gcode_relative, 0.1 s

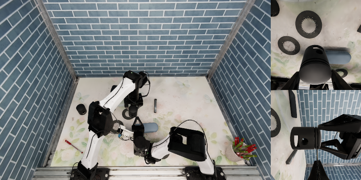R 266 48 146, 100 3 0, 0 1 100, 2. L 335 73 163, -3 3 -100, 15 -99 -3, 56. Camera -130 62 889, 64 0 -77, -1 -100 0

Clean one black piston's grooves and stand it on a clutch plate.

T1 G91 G1 X0.0 Y0.0 Z0.0 A0.0 B0.0 C0.0 S0.0
T2 G91 G1 X0.0 Y0.0 Z0.0 A0.2 B0.0 C8.5 S15.4
